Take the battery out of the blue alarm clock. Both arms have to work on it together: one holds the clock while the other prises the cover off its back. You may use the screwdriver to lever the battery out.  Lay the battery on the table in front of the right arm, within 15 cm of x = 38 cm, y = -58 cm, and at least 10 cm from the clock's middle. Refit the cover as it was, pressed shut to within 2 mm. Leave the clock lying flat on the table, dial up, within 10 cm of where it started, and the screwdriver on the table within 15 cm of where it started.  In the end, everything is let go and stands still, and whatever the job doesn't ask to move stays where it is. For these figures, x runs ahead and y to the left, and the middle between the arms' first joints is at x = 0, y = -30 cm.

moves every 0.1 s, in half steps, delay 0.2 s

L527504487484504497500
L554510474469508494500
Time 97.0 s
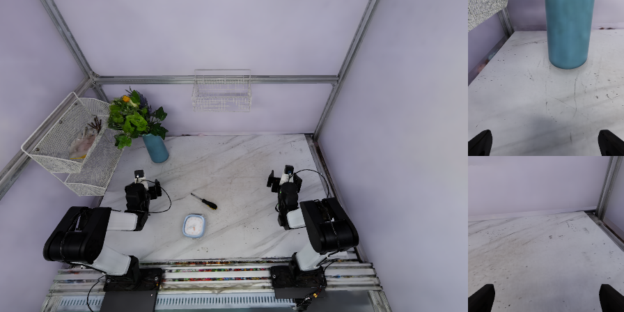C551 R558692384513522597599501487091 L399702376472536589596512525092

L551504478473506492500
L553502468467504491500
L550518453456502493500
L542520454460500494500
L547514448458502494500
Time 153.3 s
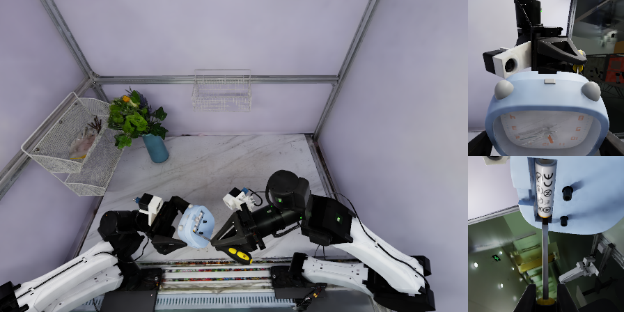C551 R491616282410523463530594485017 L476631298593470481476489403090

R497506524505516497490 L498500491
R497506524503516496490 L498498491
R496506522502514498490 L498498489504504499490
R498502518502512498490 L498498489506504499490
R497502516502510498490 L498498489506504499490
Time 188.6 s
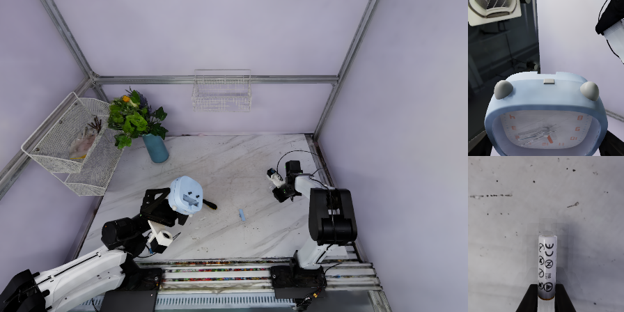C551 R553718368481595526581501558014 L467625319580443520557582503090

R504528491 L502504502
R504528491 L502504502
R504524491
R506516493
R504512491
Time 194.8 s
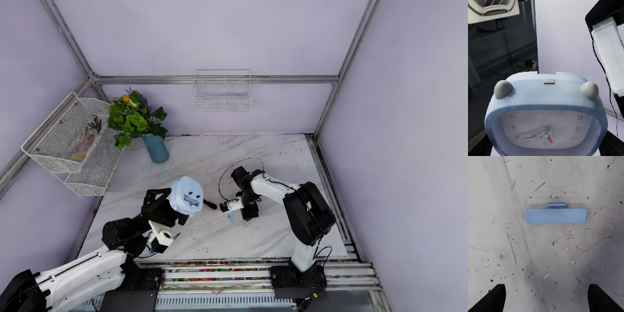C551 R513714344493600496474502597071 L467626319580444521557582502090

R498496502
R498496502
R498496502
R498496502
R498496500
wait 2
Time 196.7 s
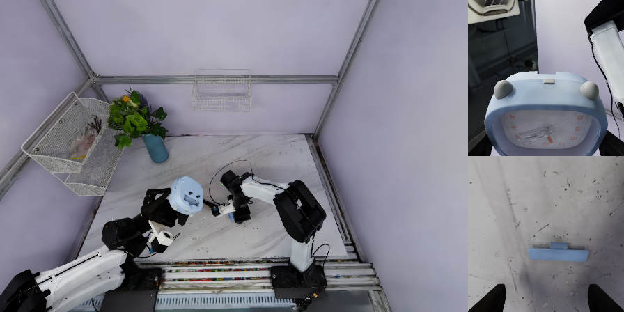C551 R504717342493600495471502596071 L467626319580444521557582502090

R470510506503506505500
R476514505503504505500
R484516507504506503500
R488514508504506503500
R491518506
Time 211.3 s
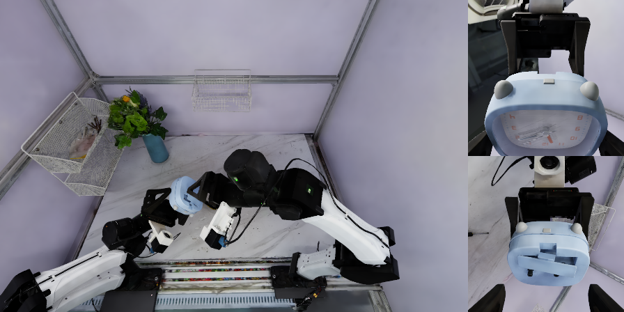C551 R479618314422556527441419498072 L467626319580444521557582503090

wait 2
R500498500502500500495
R500498500500500500495
R500500500500500500493
R500500500500500500493
R500502500500500500493
R502502500500500498493
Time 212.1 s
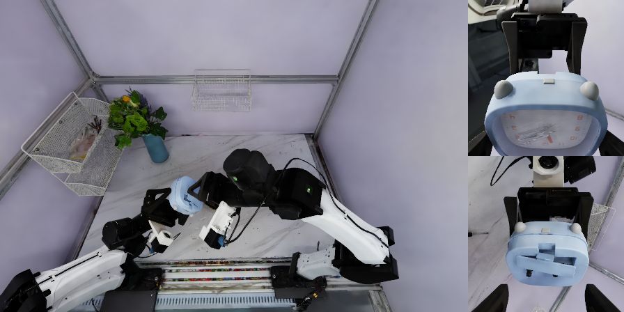C551 R479617314422556527441419498063 L467626319580444521557582503090

R500502500500500500493
R500502500500500500493
R500500500500500500493
R500502500500500500493
R500502500500500500493
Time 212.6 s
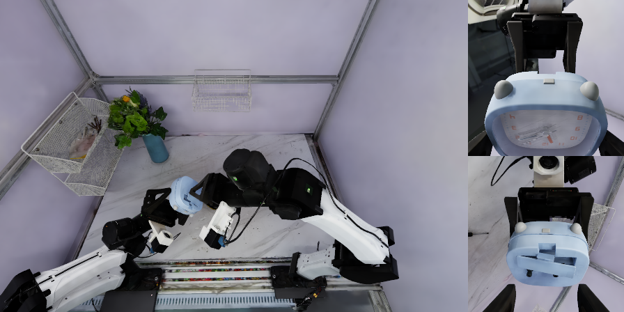C551 R479617314422556527441419498050 L467626319580444521557582503090

R500500500500500500493
R500500500500500500493
R500502500500500500493
R500500500500500500493
R500502500500500500493
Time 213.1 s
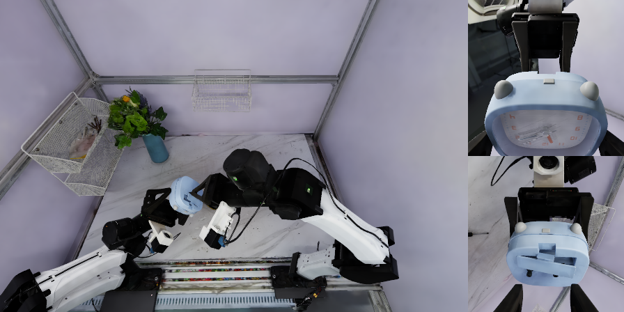C551 R479617314422556527441419498038 L467626319580444521557582503090

R500500500500500500493
R500500500500500500493
R500500500500500500493
R500500500500500500493
R500500500500500500493
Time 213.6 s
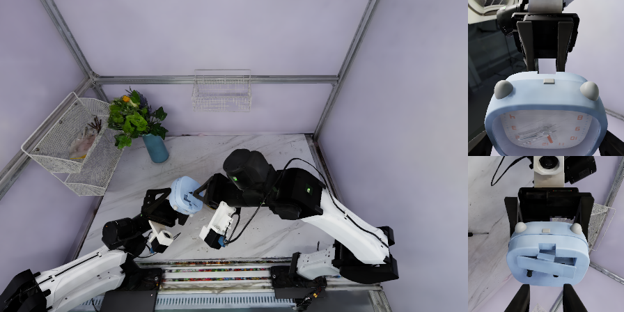C551 R479618314422556527441419498025 L467626319580444521557582503090

R500500500500500500494
hold
hold
hold
hold
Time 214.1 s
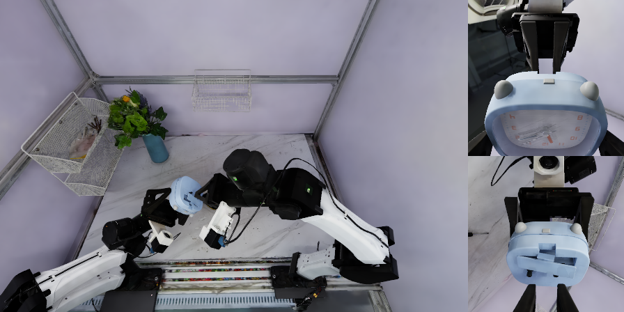C551 R479618314422556527441419498017 L467626319580444521557582502090

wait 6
R496504501
R490508500498498498500
R485510501
R480510500496496497500
R478510500496496499500
R478508498496494499500
R482504496498494502500
R482502496498494502500
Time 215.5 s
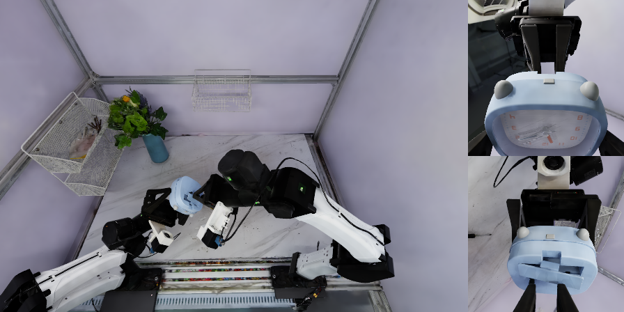C551 R477620314423559526439421498017 L467626319580444521557582502090

R480502496498494502500
R478506496496494501500
R478506496496494501500
R478506496496494501500
R480506496496494501500
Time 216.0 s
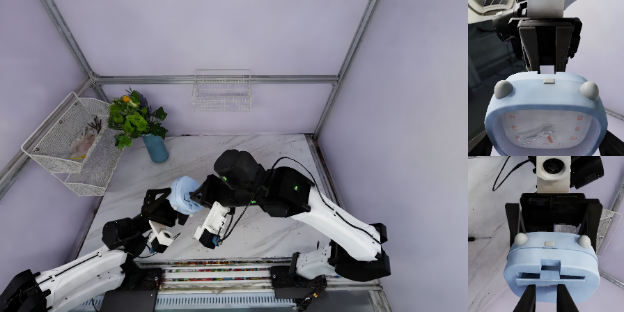C551 R475621314423559524439421499017 L467626319580444521557582502090

R482504496496494501500
R487502495
R487502495
R487500495
R487502495
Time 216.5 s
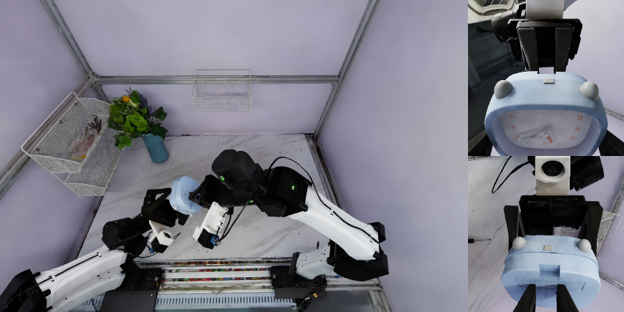C551 R475622314423559523439421499017 L467626319580444521557582502090

R487500495
R489500496
R488500498
R491502496
R491502496
R490502498
R512490500 L499510514484496501490
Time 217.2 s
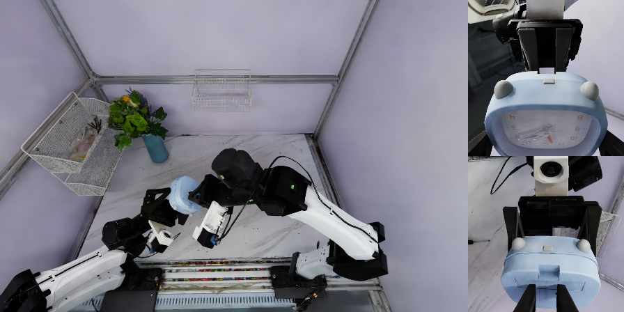C551 R474621314423559522439421499017 L467626319580444521557582503090

R535476501 L498520528467492499490
R558484514502506502500 L498530538457490499490
R584494527505518503500 L499540547451488500490
R590504531508522502500 L497542544455488501490
R591502533511528504500 L495544542455486501490
R586506540513530507500 L496546540455486501490
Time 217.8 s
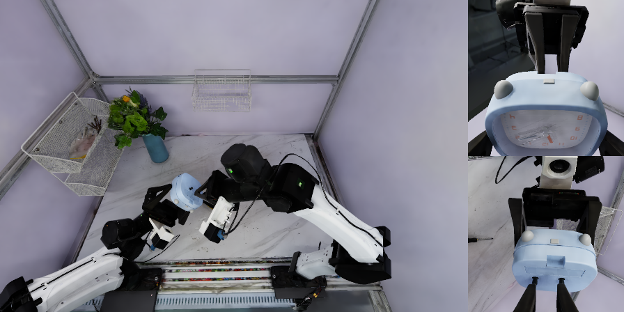C551 R482622318423559525440420504017 L467629324578449535557581491090

R583514545511534506500 L497546536457488501490
R583514552513538507500 L494550538457486501490
R583510552514538509500 L493548535457486501490
R580508547514538509500 L492542531461486500490
R582508547514538509500 L492540529461486500490
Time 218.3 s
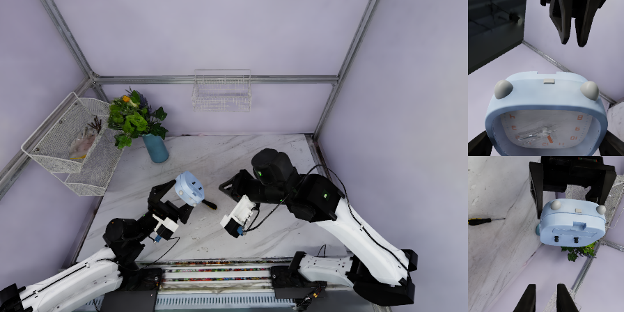C551 R496626325427555540444418511017 L466637330576461553557578475090

R582510547514540509500 L492538529461486500490
R577512544515538507500 L493528523466488497490
R577512540515538507500 L489522522464486495490
R579512543514540509500 L490520520464486495490
R574510540515536507500 L491514516468488496490
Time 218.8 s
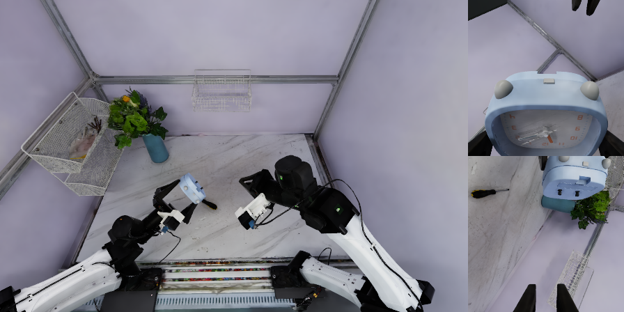C551 R510631333435550558451415518017 L465647335572479567557573462090

R576512538515538507500 L489516516466486495490
R578512538514538509500 L489522514464486495490
R571512533513534507500 L491516513469488494490
R545500517511522506500 L489520512465484493490
R520488504511510504500 L489524514460482494490
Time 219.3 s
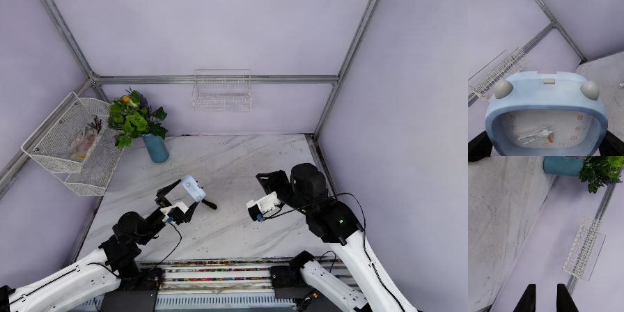C551 R525637342450544574459412525017 L464654338565497576560564452090

R511486498509506504500 L491526513456480495490
R513492498506506501500 L489532512452478494490
R513494498504506501500 L490538510450476496490
R513494497504506501500 L488542508450476496490
R513496498504506501500 L487542505450474496490
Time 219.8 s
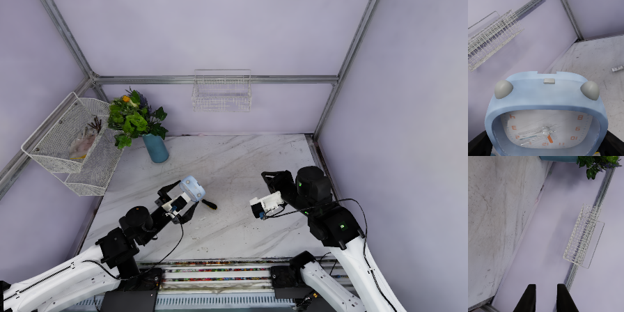C551 R526636342450541577462410522017 L462660339555519581566550444090

R510498500502506498500 L487542502450474496490
R508498502 L490542498450472496490
R505498503 L491540496452472496490
L491542494452470496490
L487544491452470496490
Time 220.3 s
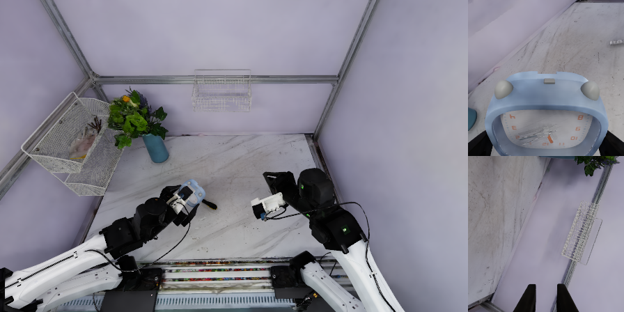C551 R527635342452539578462410521017 L461669340541547578574533441090

L488546489453470499490
L490546488453470499490
L491546486453470499490
L493546482451470498490
L494546480451470500490
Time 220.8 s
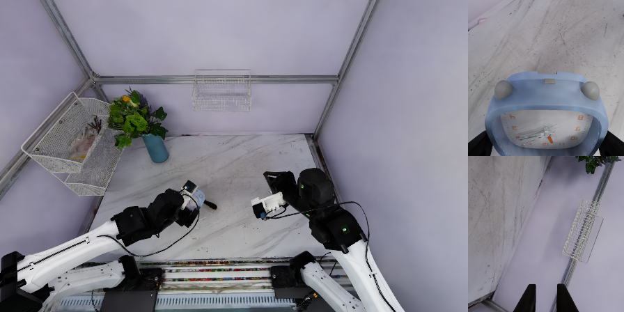C551 R528635342452539579462410522017 L460677338526570567583519447090

L492546480451468500490
L493548476451468502490
L491548474451468502490
L493546472451468502490
L494544470451468502490
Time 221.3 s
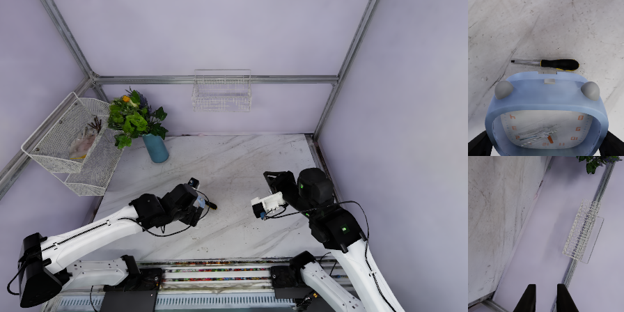C551 R528635342452539579462410522017 L459686335513587547591508460090

L496542469448468504490
L497540467448468504490
L499538465448468506490
L497538463448468506490
L497554465456472505490
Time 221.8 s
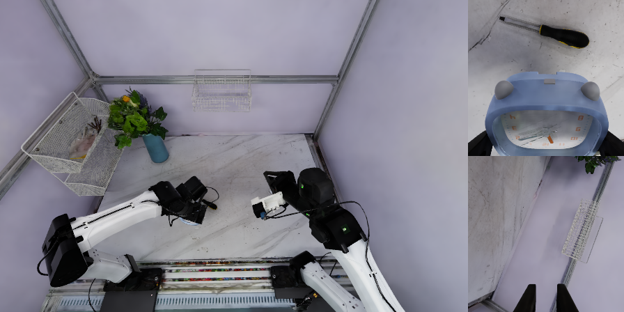C551 R528635342452539579462410522017 L460693332504598522597501477090

L494564468466478505490
L490560469474484505490
L489558475481490502490
L489554482487494502490
L493550486491496502490
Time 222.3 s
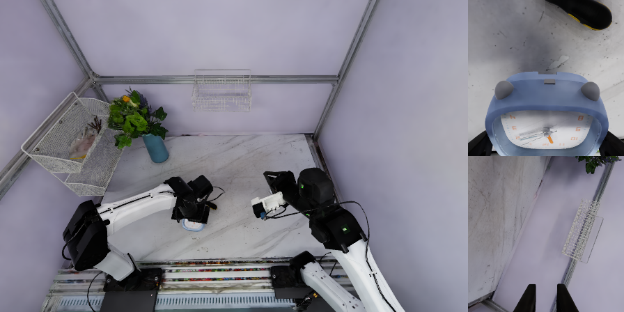C551 R528635342452539579462410522017 L461701329500600505599500488090

L494544489493496503490
L494540491493496503490
L492530488493498503490
L491530486493498503490
L489530485491498502490
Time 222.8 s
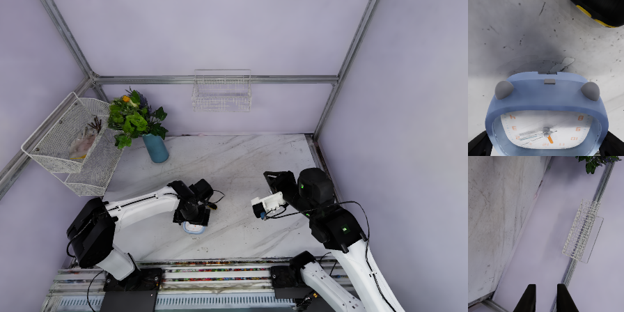C551 R528635342452539579462410522017 L462707330501600504599499489090

L487528483491498504490
L487528483491498504490
L487530485491498504490
L487528483491498504490
L487524483491498504490
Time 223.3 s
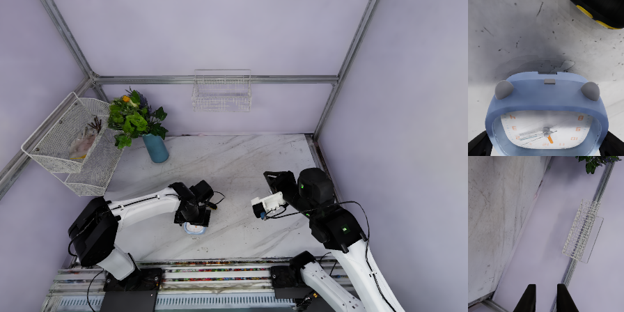C551 R528635342452539579462410522017 L462709330502600505599499490090

L487520483491498504490
L485518483491498504490
L485518483491498504490
L487514485493498505490
L492508490495498503490
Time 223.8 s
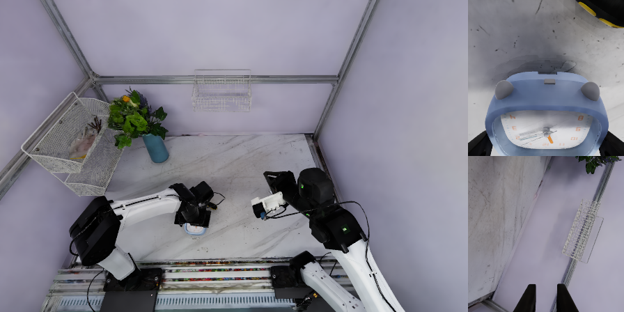C551 R528635342452539579462410522017 L461711329501600503599499490090

L495504495
L495502497
L496500497
hold
L498500498500500502514
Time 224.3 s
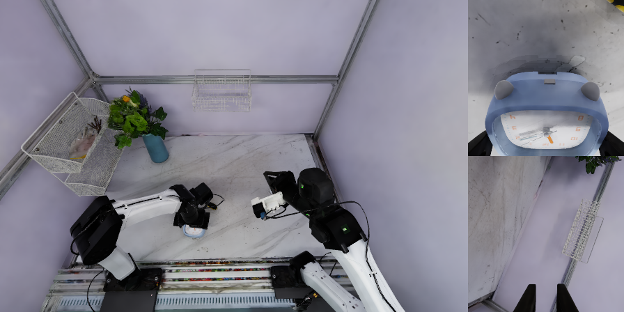C551 R528635342452539579462410522017 L460712328500600501600500491090

hold
hold
hold
hold
hold
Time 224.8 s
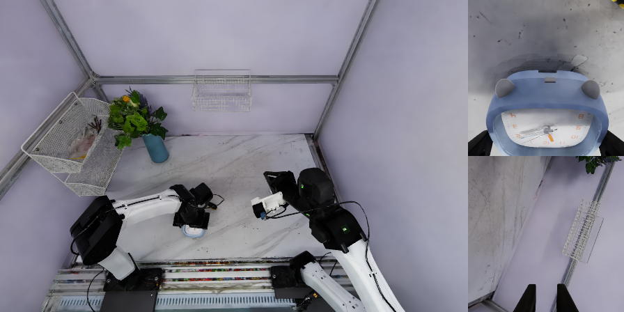C551 R528635342452539579462410522017 L460712328500600501600500491091

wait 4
L498492502
L498486502
L500478502
L503474505
L505470505
L505468507
L505472507
L505478507505500495500
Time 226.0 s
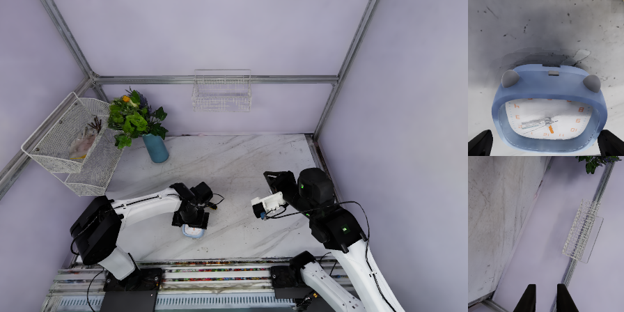C551 R528635342452539579462410522017 L459710327498600499600502491091

L507482507505500495500
L509482508505500495500
L509482508506502493500
L508482510507500493500
L508484510506500493500
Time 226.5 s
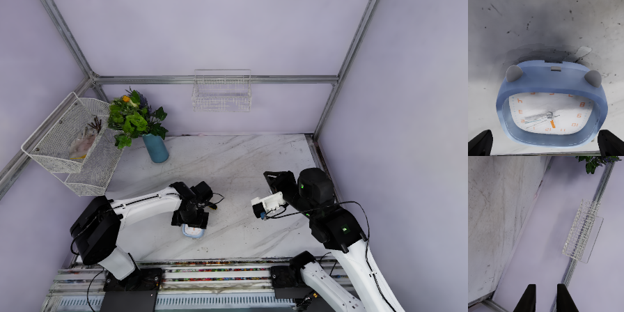C551 R528635342452539579462410522017 L459709327497600498600503491091

L509488508505502495500
L507494506
L504498503
hold
hold
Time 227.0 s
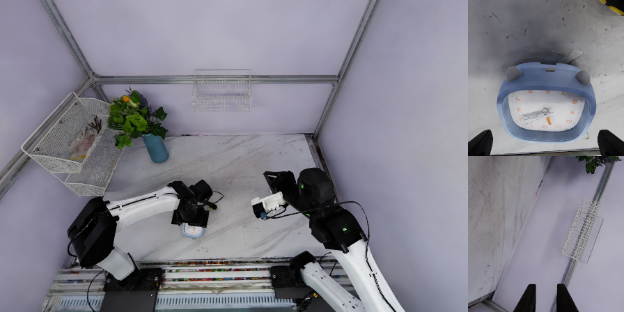C551 R528635342452539579462410522017 L460707327499600500600501491091

L502472502
L502442500
L500418500
L493410493
L484444487494500507500
L479478481492500511500
L480504480490500510500
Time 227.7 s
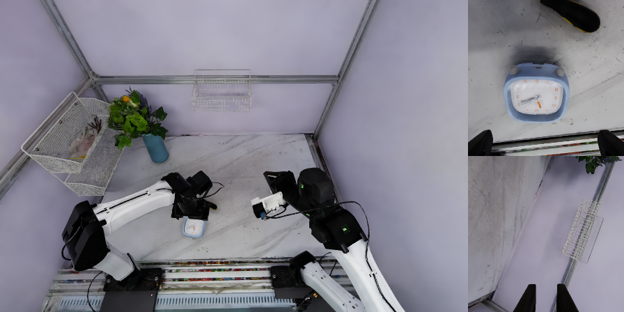C551 R528635342452539579462410522017 L463692330504600505600496491091

L485508485492500509500
L490508490495500505500
L491508492495500505500
L493508493495500505500
L493508494
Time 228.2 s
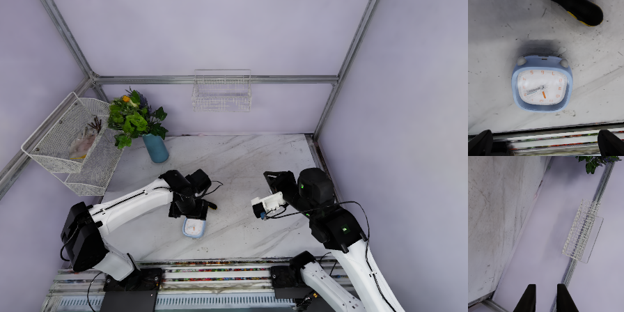C551 R528635342452539579462410522017 L461692329501600503600499491091

L496508497
L498508498
L500506498
L500506500
L498504500
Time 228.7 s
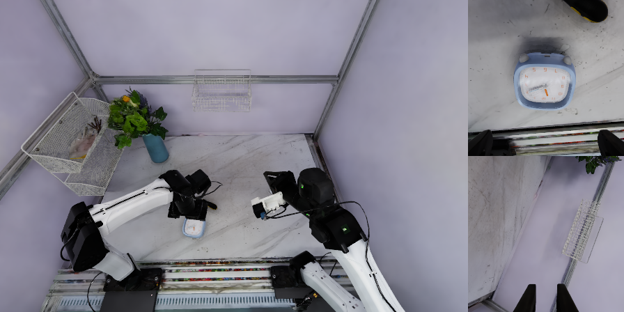C551 R528635342452539579462410522017 L460692328500600501600500491091

hold
hold
hold
hold
hold
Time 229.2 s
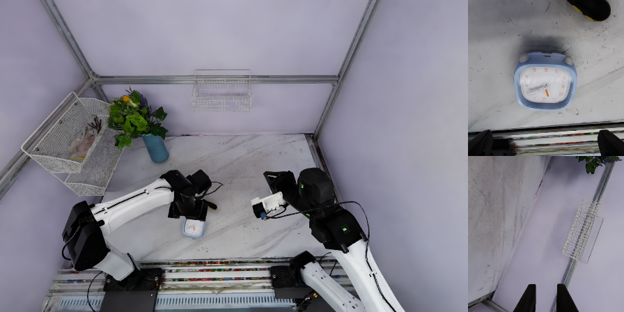C551 R528635342452539579462410522017 L460693328499600501600501491091

hold
hold
hold
hold
hold
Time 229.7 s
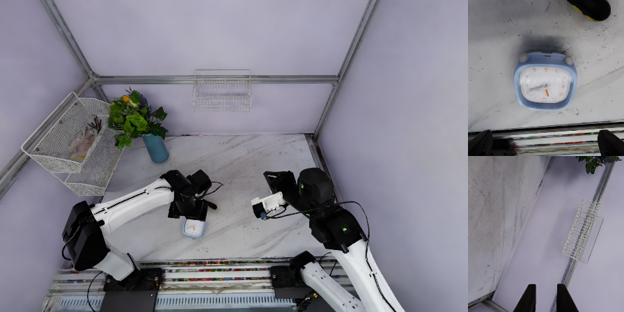C551 R528635342452539579462410522017 L460693328499600501600501491091

hold
hold
hold
hold
hold
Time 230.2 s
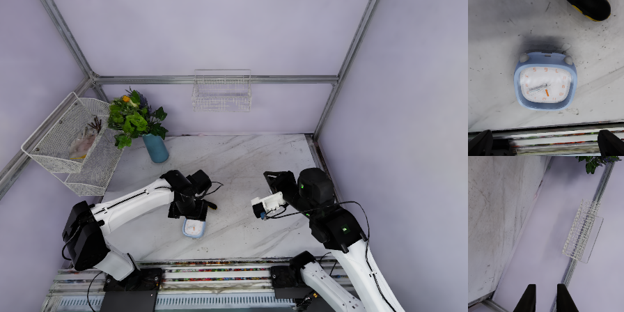C551 R528635342452539579462410522017 L460693328499600501600501491091

done
